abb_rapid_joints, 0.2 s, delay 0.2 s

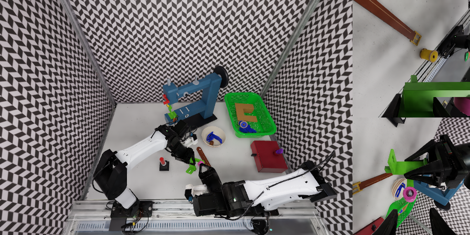R joints 98 77 63 -64 59 -29, 114 -42 225, 83 20 -51, 41 40 82, 48. L joints -44 92 73 -58 32 -12, 178 11 161, -24 -53 -81, -50 -65 57, 36. Camera -120 72 884, 63 1 -78, -1 -100 -2
T_ROB_R: MoveAbsJ [97.5,77.2,63.0,-64.4,59.2,-29.5], vmax, fine, tool0;
T_ROB_R: g_MoveTo 48.3;
T_ROB_L: MoveAbsJ [-43.8,91.9,73.3,-57.9,32.4,-12.2], vmax, fine, tool0;
T_ROB_L: g_MoveTo 35.7;

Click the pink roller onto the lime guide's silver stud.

T_ROB_R: MoveAbsJ [98.3,77.2,63.4,-65.4,58.6,-27.3], vmax, fine, tool0;
T_ROB_R: g_MoveTo 48.5;
T_ROB_L: MoveAbsJ [-43.7,91.9,73.3,-57.9,32.4,-12.3], vmax, fine, tool0;
T_ROB_L: g_MoveTo 0.0;
